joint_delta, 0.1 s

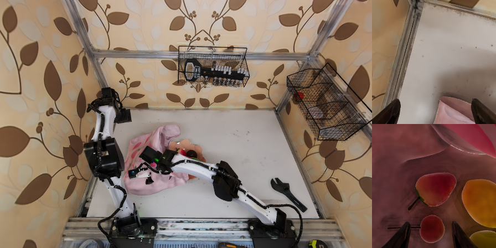R joints 65 151 138 -48 -15 -39, 215 275 53, -3 53 -85, 95 28 14, 52. L joints 14 116 110 -57 0 0, 478 429 188, 44 11 -89, 25 -97 0, 86. Camera -140 83 917, 63 -1 -77, 0 -100 1

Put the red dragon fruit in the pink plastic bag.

R466383399470571530501 L500500500500500500501
